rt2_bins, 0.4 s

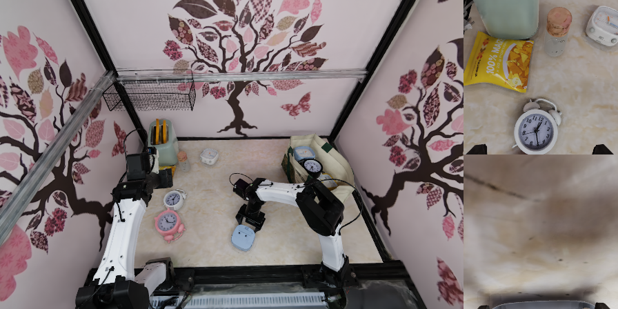R 193 -13 21, -30 16 -94, -50 -87 1, 69. L 317 333 250, 69 4 -72, 6 -100 0, 70. Camera -116 60 891, 64 -1 -77, -2 -100 -1

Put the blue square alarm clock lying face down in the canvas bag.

0 133 117 178 127 119 133 134 128 128 128 128 128 128 57
